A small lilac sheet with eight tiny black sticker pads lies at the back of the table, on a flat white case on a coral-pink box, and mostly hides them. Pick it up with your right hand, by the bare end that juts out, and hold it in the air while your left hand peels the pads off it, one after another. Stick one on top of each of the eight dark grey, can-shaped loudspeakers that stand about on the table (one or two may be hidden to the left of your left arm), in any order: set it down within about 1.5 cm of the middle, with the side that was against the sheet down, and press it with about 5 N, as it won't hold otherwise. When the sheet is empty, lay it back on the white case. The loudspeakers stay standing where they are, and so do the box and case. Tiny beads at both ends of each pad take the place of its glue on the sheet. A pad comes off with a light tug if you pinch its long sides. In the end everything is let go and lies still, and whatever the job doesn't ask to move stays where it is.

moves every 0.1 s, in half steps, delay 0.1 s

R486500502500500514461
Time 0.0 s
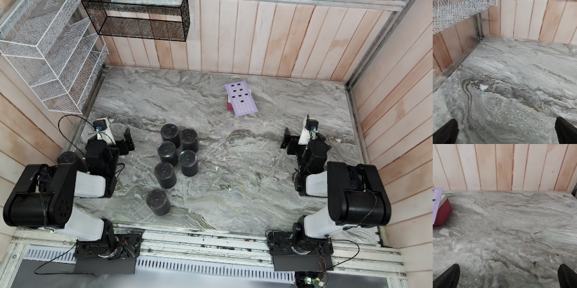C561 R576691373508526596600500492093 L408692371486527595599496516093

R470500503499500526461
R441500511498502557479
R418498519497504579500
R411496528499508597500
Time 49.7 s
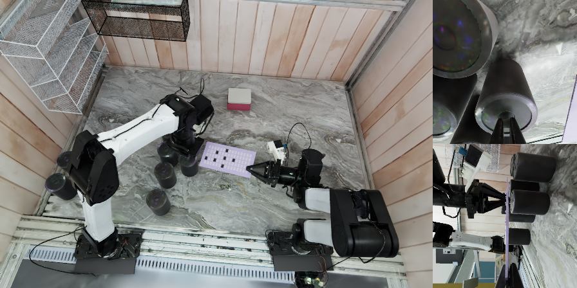C561 R524684331403509524511599507001 L476690344500600500590500456015

L497512494
L495512494
L495512494
L495510494
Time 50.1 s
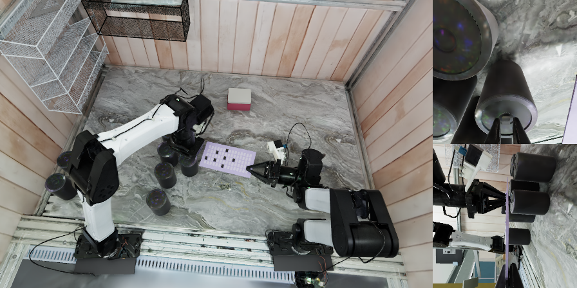C561 R524684331403509524511599507001 L476690344500600500590500456012

L498492496
L500474498
L500468498
L500464498
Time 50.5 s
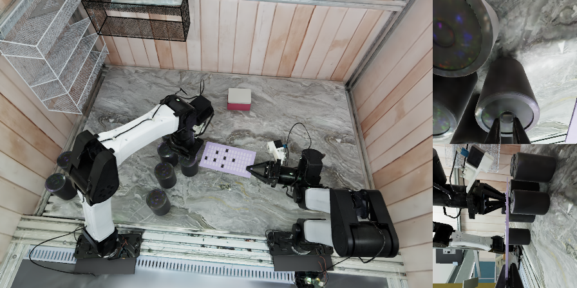C561 R524684331403509524511599507001 L476689344499600499590500456012

L498484496498500500487
L497500494498500500487
L500512496
L500522498
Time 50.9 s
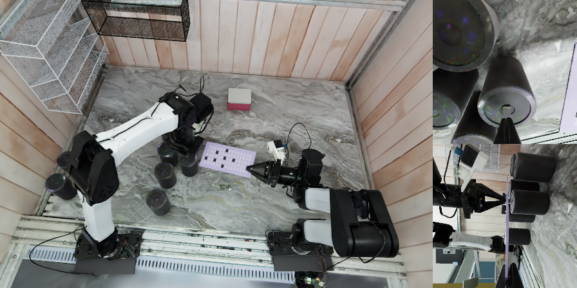C561 R524684331403509524511599507001 L475688343499600499590500456000

L500532500
L502536502
L504526504
L504524504
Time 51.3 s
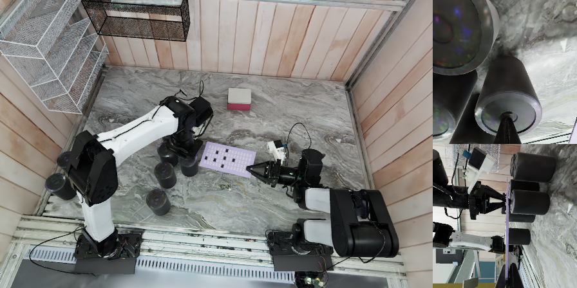C561 R524684331403509524511599507001 L475691343500600499590500456000

L504524504
L504524504
L504524504
L504524504
L504524504
L504524504
L504524504
L504524504
L504524504
L504524504
L504524504
L504492504
L504462504
L518438502502492496519
L530422499503484492519
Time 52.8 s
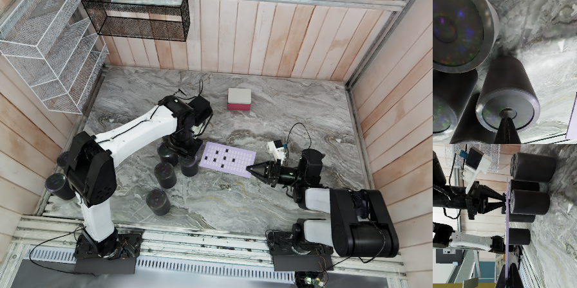C561 R524684331403509524511599507001 L476686344501600501590500456004

L560442483505476487514
L587462472504470485500
L581492473502472486500
L563514485503474488500
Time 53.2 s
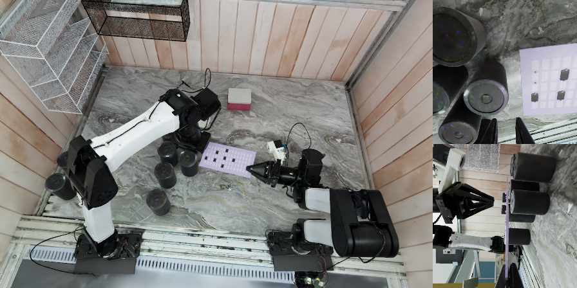C561 R524684331403509524511599507001 L486678341508599507593495463017

L534532500499478492500
L521542508497484494500
L515534508498490496500
L513524507498494496500
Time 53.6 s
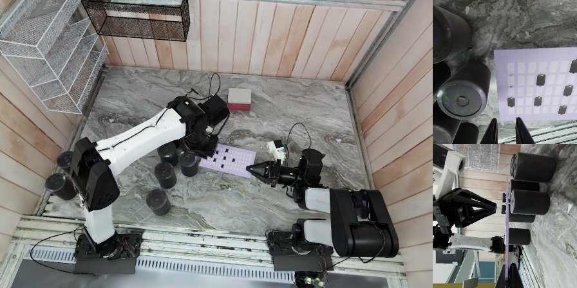C561 R524684331403509524511599507001 L489681340509599508595493470017

L513516505
L510514503
L508514503
L508514501
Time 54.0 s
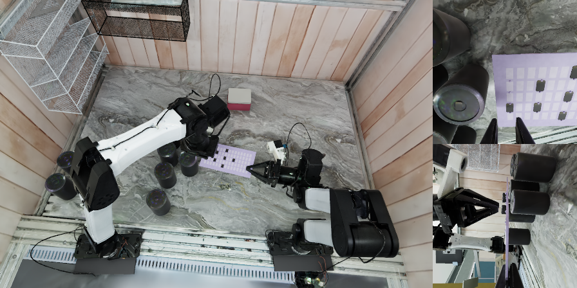C561 R524684331403509524511599507001 L490682341510599509595493471017

L506512501
L506508499
hold
hold
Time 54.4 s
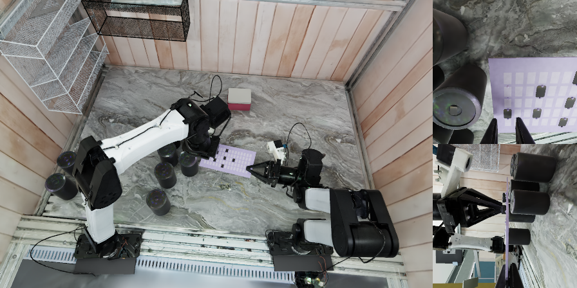C561 R524684331403509524511599507001 L491684341510599507596492472018

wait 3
L502510502
L504522504
L504522502
L500518502
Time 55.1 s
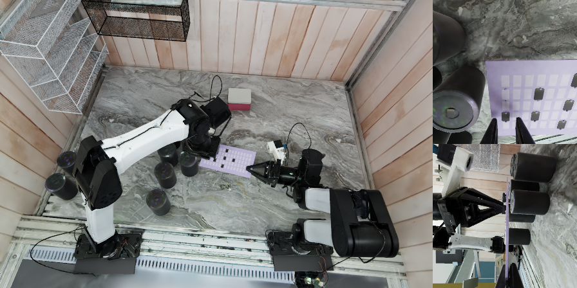C561 R524684331403509524511599507001 L491685341511599507596492472018

L500510502
L500504500
L498504498
L498504498
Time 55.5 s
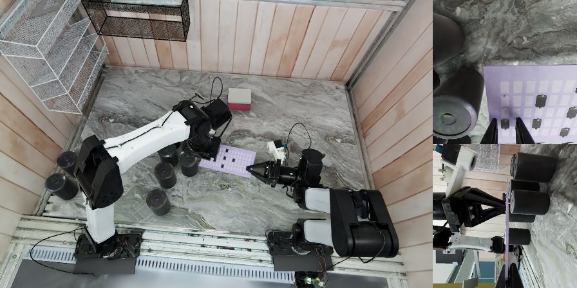C561 R524684331403509524511599507001 L492686341511599508596491472018

L496504498
hold
hold
hold
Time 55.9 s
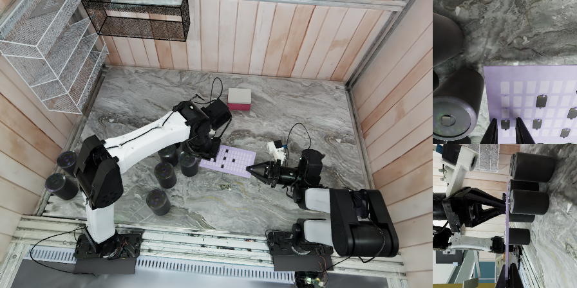C561 R524684331403509524511599507001 L492687341511599507596491472018

hold
hold
L498500498500498502482
L498500498500498502482
L498498498500498502494
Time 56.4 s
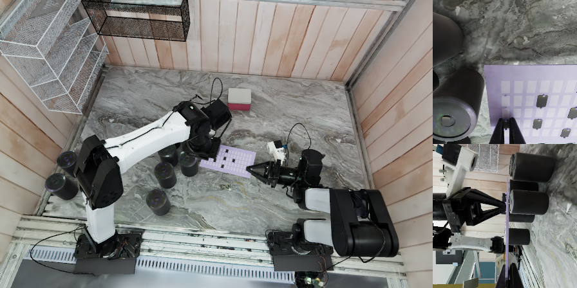C561 R524685331403509524511599506001 L492687341511599507596492472005

L498498500500500502495
L498498500500500502495
L498498500500500502495
L496478498
L494458497
